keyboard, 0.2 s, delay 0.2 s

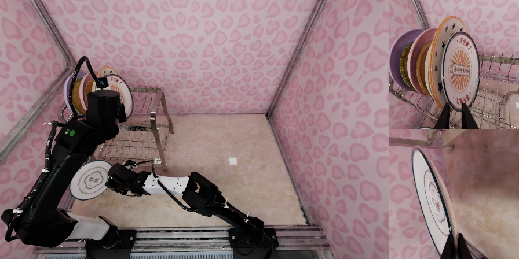R -397 775 325, -81 55 21, 53 84 -15, 5. L -312 425 472, -37 31 87, 93 17 33, 16. Camera 890, -1 77 64, 100 1 0

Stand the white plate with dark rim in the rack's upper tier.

R> d15 r11 s3 i1 q1 x5 L> d1 f1 s3 z14
